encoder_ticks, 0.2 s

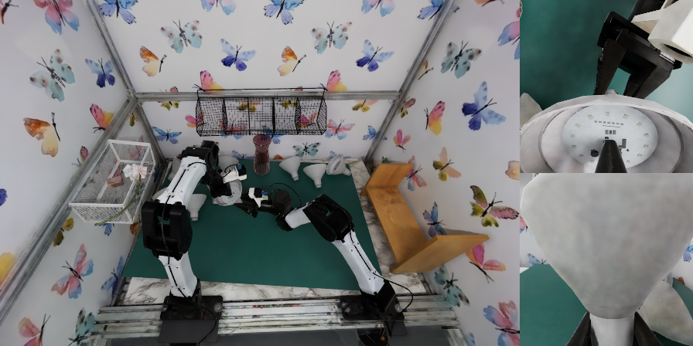R joints 42 145 81 75 -44 -1, 366 170 132, 9 99 15, 99 -10 14, 34. L joints -7 104 97 -74 24 61, 359 198 192, 10 -40 -91, -94 -33 4, 0. Camera -149 81 885, 66 0 -75, 0 -100 1
2525,3698,2966,2898,1553,2039,34,1969,3230,3147,1210,2319,2739,0

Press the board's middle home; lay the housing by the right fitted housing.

2521,3712,2960,2890,1544,2043,0,1972,3243,3154,1192,2323,2743,0
